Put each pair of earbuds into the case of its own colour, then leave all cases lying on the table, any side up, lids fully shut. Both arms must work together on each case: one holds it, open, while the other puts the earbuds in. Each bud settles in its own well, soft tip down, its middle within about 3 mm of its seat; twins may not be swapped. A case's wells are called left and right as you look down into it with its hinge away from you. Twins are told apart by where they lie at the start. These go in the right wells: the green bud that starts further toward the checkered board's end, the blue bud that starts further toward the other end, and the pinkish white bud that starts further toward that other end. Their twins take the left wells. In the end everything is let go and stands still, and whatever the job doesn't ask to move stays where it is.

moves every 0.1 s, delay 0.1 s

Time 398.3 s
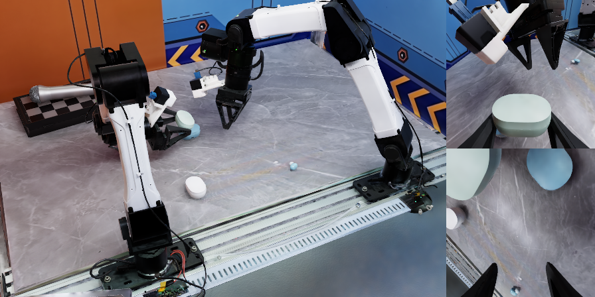C538 R502679508485596476517527595059 L473678505585521548545516412058

R458490520508473521500 L471536493478489504490
R457490520508473521500 L471538493477490504490
R457490520509473521500 L472541491476490503490
R457490520509473520500 L471544490475490502490
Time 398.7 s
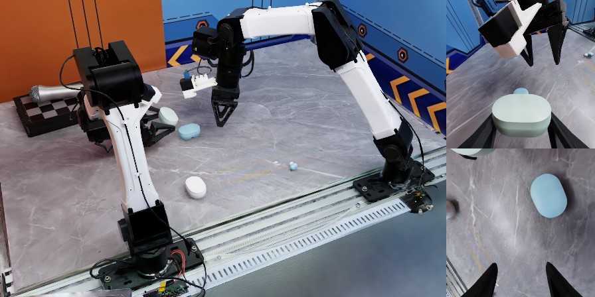C538 R497681513484596479494520598059 L463677508580525554551519416058

R459490519509474520500 L473546488475490500490
R464489515506481518500 L483545486475493499490
R467490513505483517500 L487543485476494499490
R467489512504485516500 L490541485477495498490
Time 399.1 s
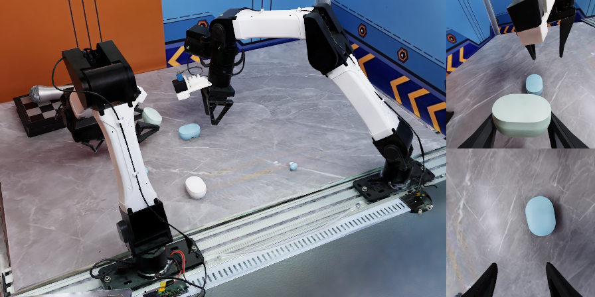C538 R493682517483597482472513595059 L454679509576528559557518419058

R466489512504486517500 L490541485477494498490
R468489510503488516500 L491541485477494498490
R470491506502490515500 L495541484477495497490
R468491505501492515500 L498540484478496497490
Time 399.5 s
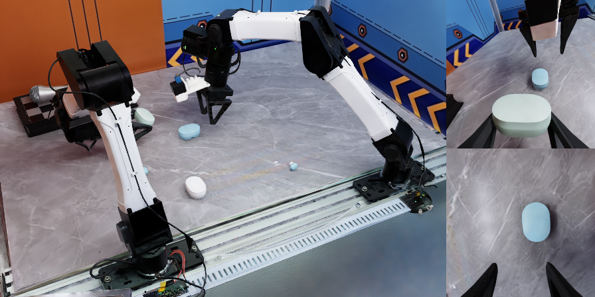C538 R490683519482597484461508592059 L449679510573530562559518421058

R468493503501494515500 L500540484478497497490
R467493502501494515500 L501540484478497496490
R467494500501495515500 L501539485478497496490
R468493501500496515500 L502539484478497496490
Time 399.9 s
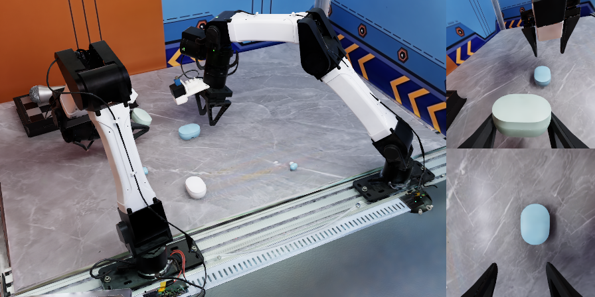C538 R490684520483597484456507590059 L448680510572530562560518422058

R469492501499497515500 L503539484478497496490
R470491500499497514500 L504538483478497496490
R471491499499498514500 L505538483478497496490
R471490499498498514500 L505538483479497496490
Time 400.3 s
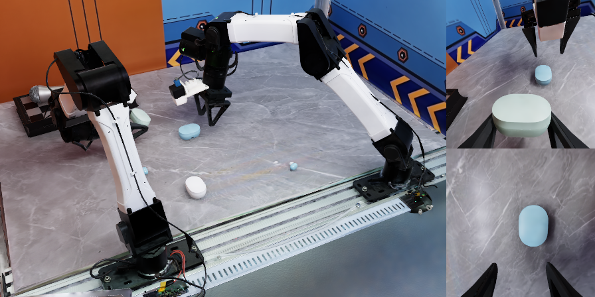C538 R489685520482597484455506589059 L447680510572531562560518422058

R471490499498498514500 L505538484479497496490
R473490498498498513500 L506535484480498496490
R477490498498499511500 L506527485483498496490
R483491497498499508500 L505515488488499496490
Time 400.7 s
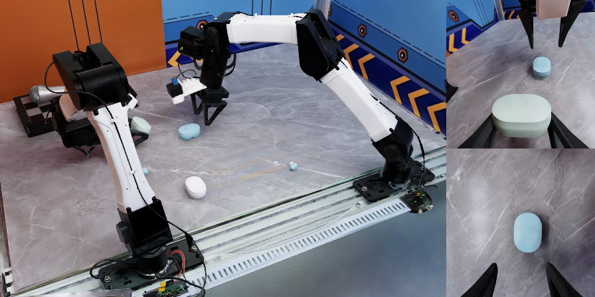C538 R485684520475596484454503589059 L447687508571537560562508422058

R489494498499499505500 L505507491492499497490
R495498498 L505504493495500497490
L504502495497500498490
R502502500 L502500498
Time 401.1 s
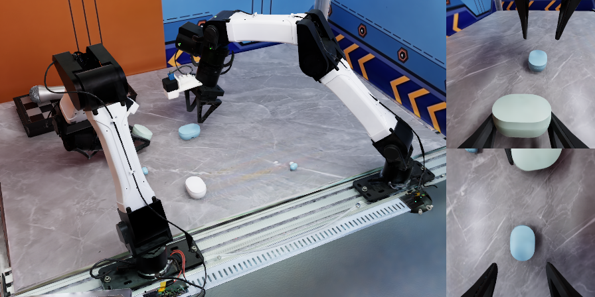C538 R482682520471594483453501588059 L448689506571540558562502422058

R502501500
R502501500
R502501500
R502501500 L500498501
R502501500
R502501500
R502501500
R502501500
R502501500
hold
R499505499 L500502501
R496510499 L500505501
R494515498 L500509501
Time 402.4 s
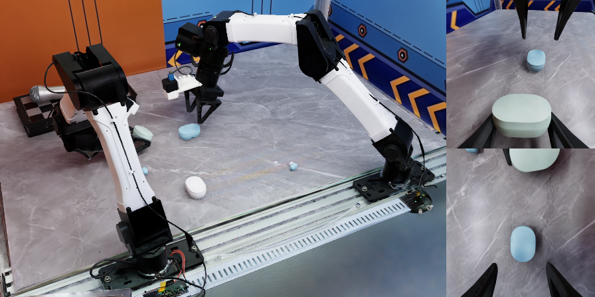C538 R481683519471594483453502588059 L448690506571540558562502422058

R493518499 L501512500
R492516500 L501513499
R493513501 L501511499
R494511502 L501509500
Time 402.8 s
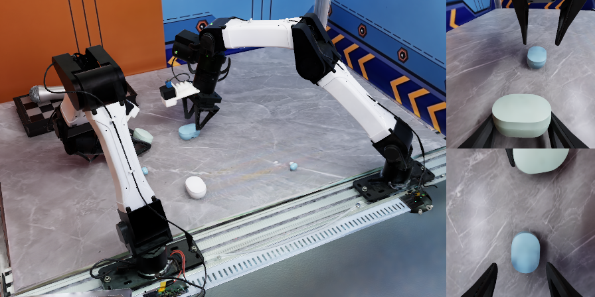C538 R480687518472594482452502588059 L449692505572540557562501422058

R494511502 L501508500
R495512501 L501509500
R495513501 L501509500
R496510501 L501508500
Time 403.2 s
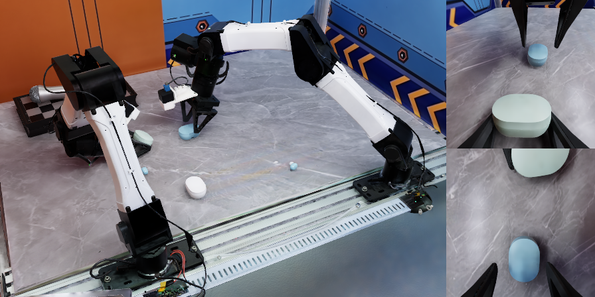C538 R479690518472594482452502588059 L448694506571540558562502422058

R496507502 L501505499
R498505502 L501504499
R498504503 L501503499
R499504502 L501503499
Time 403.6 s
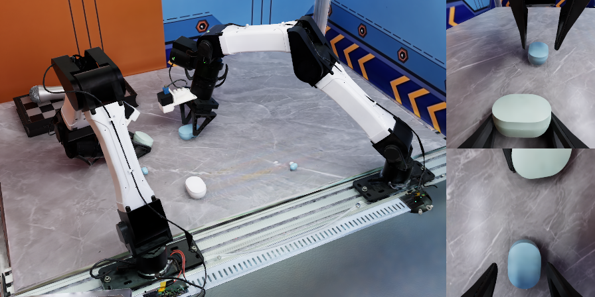C538 R479691518472594482452502588059 L448695506571540558562502422058

R498503503 L502503499
R499503502 L501502499
R499502502
hold
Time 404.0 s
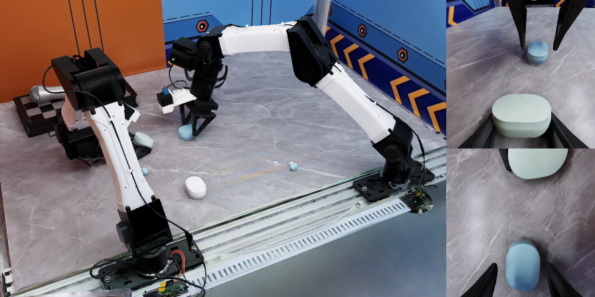C538 R478691518471594483453502588059 L449695506572539558562502422058

hold
hold
hold
R500498500
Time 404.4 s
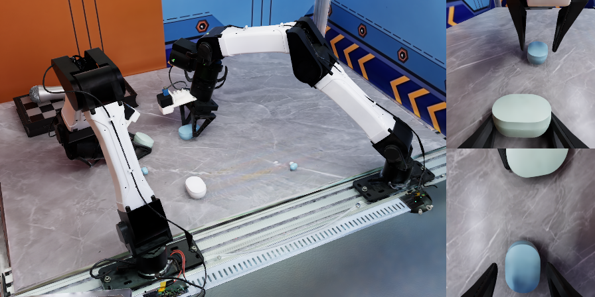C538 R478692518472594483453502588059 L449695506572539558562502422058

R500498500
R500498500
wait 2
R500498500501500500495 L500501500500500500519
R500498500501500500495 L500501500500500500519
R500498500501500500493 L500501500500500500514
R500498500501500501493
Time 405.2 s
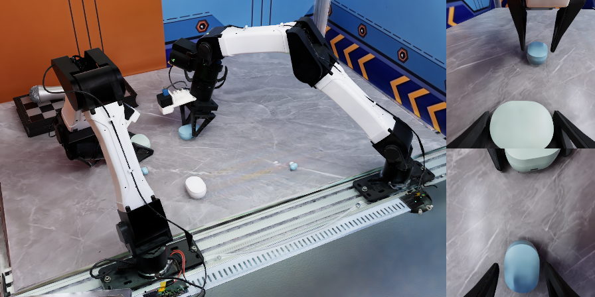C538 R478692518472595484453501588054 L449695506572539558562501422076

R500498499500500501493
R500497499500500501493
R498493500501500501493
R497493500501499502493
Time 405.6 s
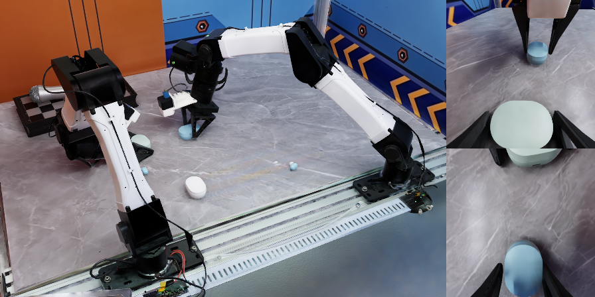C538 R479694518473595483453502588043 L449695506572539558562501422076

R498493500501499502493
R498493500501499502493
R498493500500499501495
R498493500500500501495
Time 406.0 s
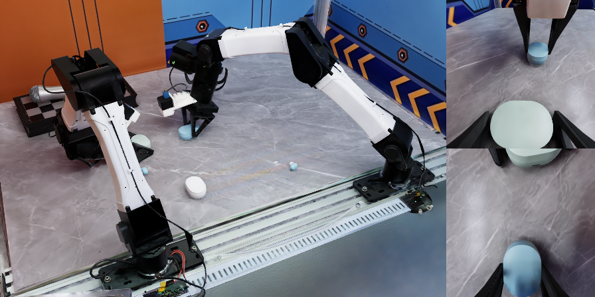C538 R479694518473595484453502588041 L449695506572539558562502422076

R498489500500500501506 L496497497
R499487500 L492492493
R501480499500499501500 L485484487
R502474497 L480476483499501501500
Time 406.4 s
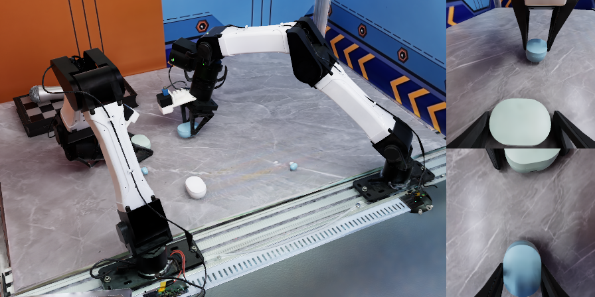C538 R478690518471594484453501588041 L447695504572539558562500422076

R509473487501494503500 L492466480499505503500
R514473479502490506500 L508459476498509504500
R514481479502490505500 L516463479498510504500
R513486476503488508500 L523462479498511505500
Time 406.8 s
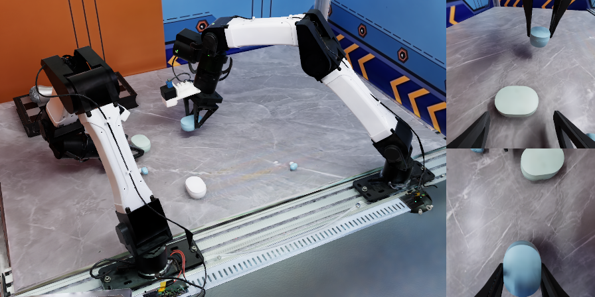C538 R483682513470594484448498586041 L445689498573541554560499420076

R513493474503487511500 L528464479498513505500
R518500473502487509500 L531467478497513505500
R515494471503486513500 L534469477496515504500
R511489471504485516500 L536472475496516504500
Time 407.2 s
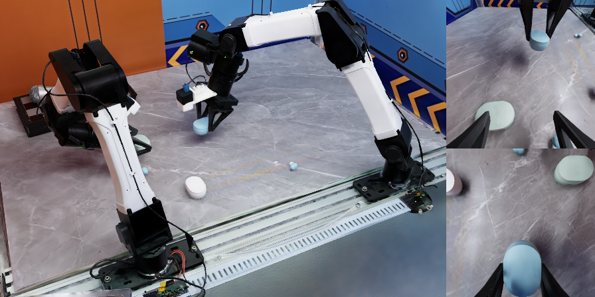C538 R490680505466593484440492579041 L453682493578545544549500413076

R512491473503486515500 L534476477496515503500
R512490472504486515500 L535476476496516504500
R512491471504485516500 L536477475495516504500
R512494472503487514500 L532479477495515503500
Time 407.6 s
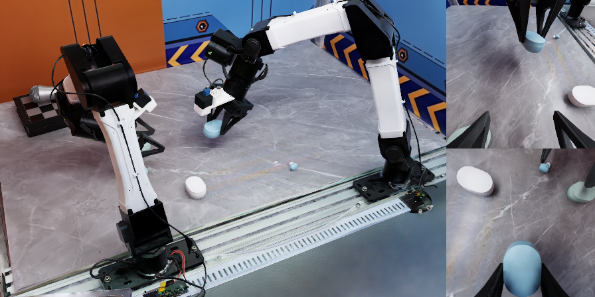C538 R498676496457589484432480570041 L463678488582549529535497406076

R512493470503486515500 L534478475495515503500
R513492470503486516500 L534478473495516503500
R513494472503487514500 L530478475496514503500
R513493470503486514500 L533476473495516503500
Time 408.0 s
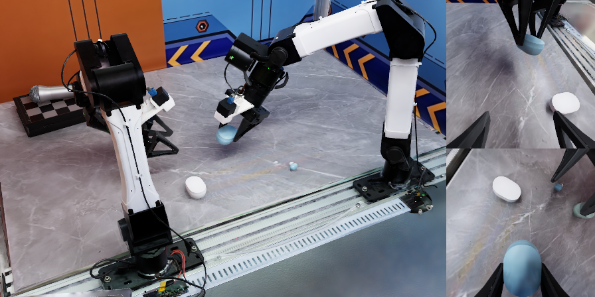C538 R505673486449584481426469560041 L474676482584552513520493402076

R512492469503485515500 L535476472494516503500
R511496472503487513500 L531477475495514502500
R510495472503487513500 L533476475496515502500
R508494473503487514500 L534475476496515502500
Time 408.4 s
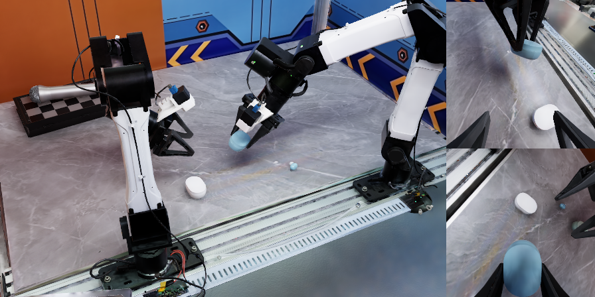C538 R511671477441578478424457549041 L485673476584554497504488401076

R508495474503487513500 L533475477496514502500
R507495475502488512500 L534476478496513502500
R503495478502489512500 L530477480496511502500
R502497480502490510500 L527479481496509502500
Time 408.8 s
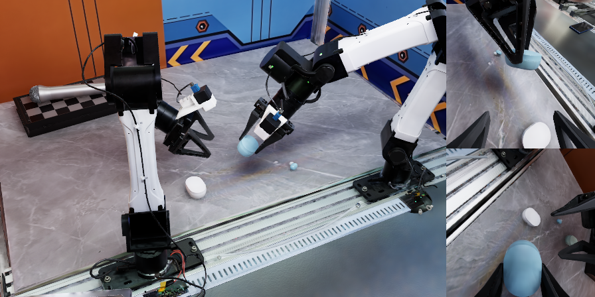C538 R515668469435572474425446538041 L496670470582554482488485402076

R501498483501492509500 L522480484497507502500
R499498488501494507500 L516481487497505502500
R498499491500495505500 L513483489498503502500
R497500493500496504500 L511485491499502501500
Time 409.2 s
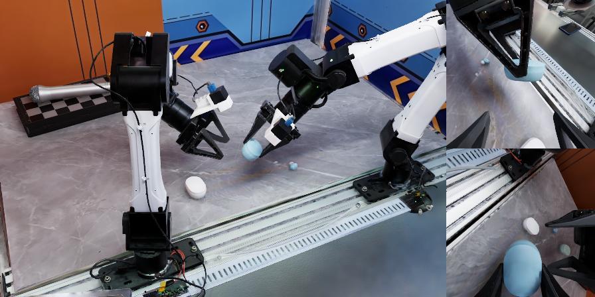C538 R516667465432568472427440532041 L502669467580555474481482403076

R498502494500496503500 L510486491499502501500
R499503494499497503500 L509487491
R499503495499497503500 L510488492
R499503494499497502500 L510488492501501500500
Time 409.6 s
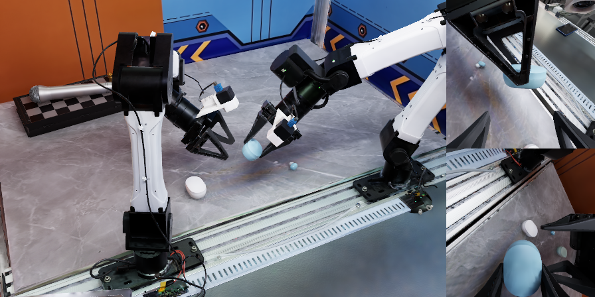C538 R517666464431567471427439531041 L505669466579555472480480404076

R498502494499497502500 L510489492501502500500
R498502495499497502500 L507489493
R498503496499497502500 L505489494
R498503497 L503489495
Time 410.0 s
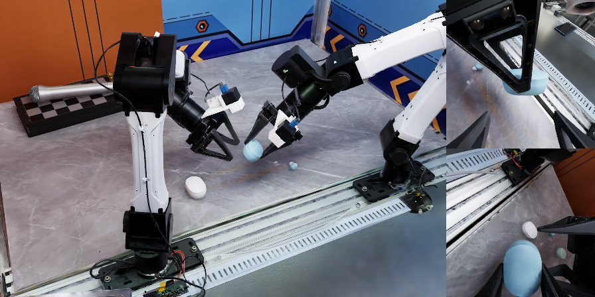C538 R517666463431566470428438530041 L507669465578556470478480405076

R498504497 L502489495
R498504497 L501489495
R498504498 L502489495
R498503499 L501490495
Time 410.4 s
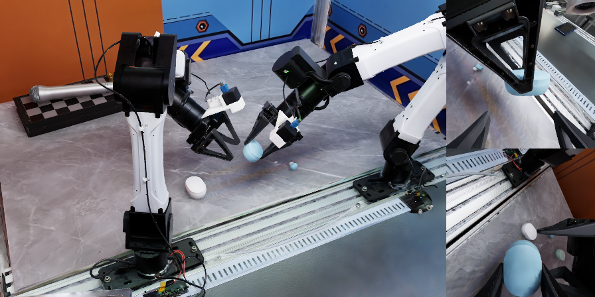C538 R517666463430565469428437529041 L507668465578556471478481404076

R498503500 L501492495
R499504501 L501496496
R500503501 L501498497
R500502501 L501499498
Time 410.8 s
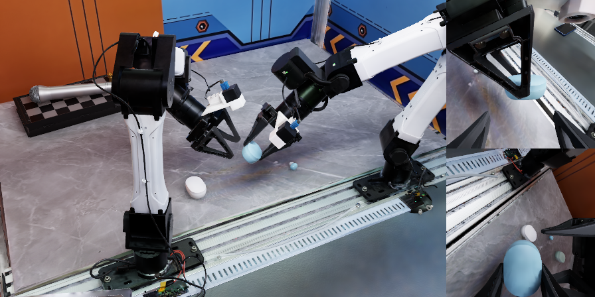C538 R516666462431565468428437528041 L507666464578556471478482404076

hold
hold
hold
hold
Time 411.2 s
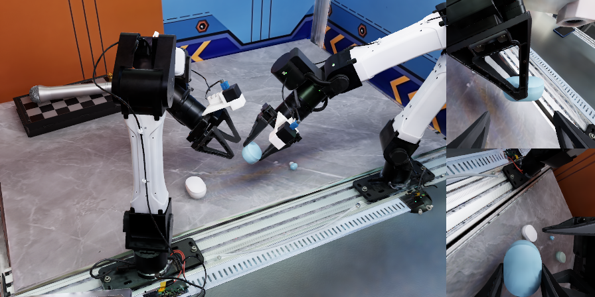C538 R516667462431565468428437528041 L507666464578555471478481404076

hold
L504502499
L509503497
L513505495
L514505498502499500500
L512504501503498500500
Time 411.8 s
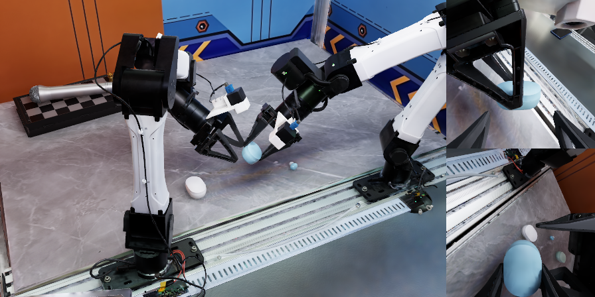C538 R516667462431565468428437529041 L511667460577555468477477405076

L509503505504498500500
L508504506504498500500
L508505506504499500500
L508505504504499500500
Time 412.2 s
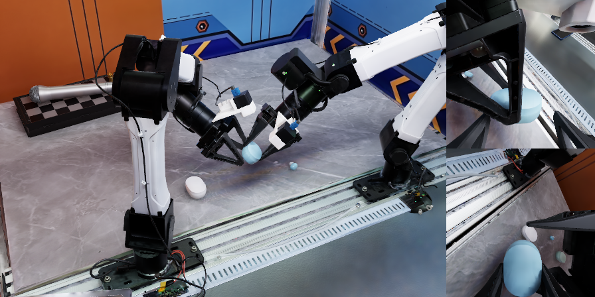C538 R516667462431565468428437529041 L513668460577555469478477405076

L508505504504499499500
L507504505505499499500
L505502507505499499500
L503501508505499499500
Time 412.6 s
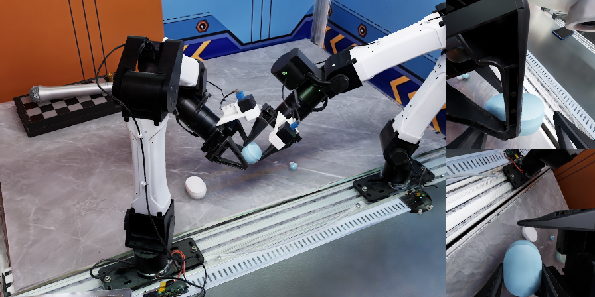C538 R516667462431565468428437529041 L515670459577556469479476405076

L502500507505500499500
L501499506505500499500
L501499506504500499500
L501499506504500499500
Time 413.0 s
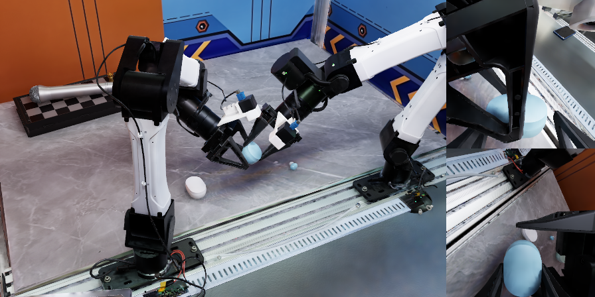C538 R516667462431565468428437529041 L515670459577556469479477405076

L501499505504500499500
L501499504503500499500
L501499503
hold
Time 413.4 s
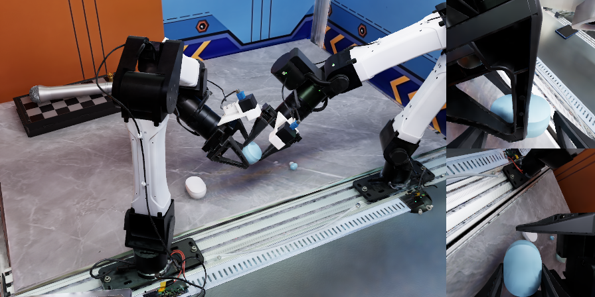C538 R516667462431565468428437529041 L515670460578556471479480404076

hold
hold
hold
L500500500500500500491
L500500500500500500491
